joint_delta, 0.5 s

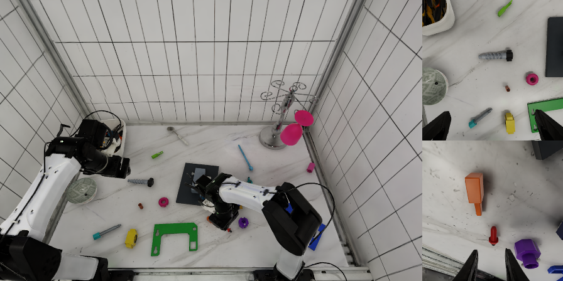R joints 46 101 64 -63 0 -3, 181 -116 48, -11 -12 -99, 76 -64 0, 33. L joints -6 81 84 -73 0 1, 304 274 231, 34 -4 -94, -13 -99 -1, 94. Camera -126 -65 893, 65 0 -76, 0 -100 -1

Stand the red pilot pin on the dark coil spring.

R497518466562500499501
